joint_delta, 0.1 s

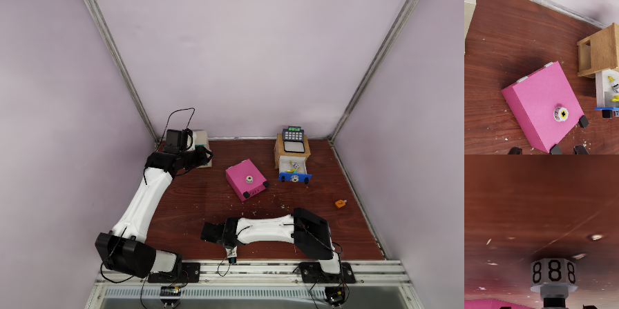R joints 80 118 84 -47 30 -110, 163 86 38, 50 4 -86, -9 100 -1, 44. L joints -12 80 85 -47 19 -30, 368 174 289, 61 -46 -65, -4 -83 55, 35. Camera -112 59 873, 64 1 -77, 0 -100 -2

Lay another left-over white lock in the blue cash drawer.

R500500498506495503501 L500500500500500500501
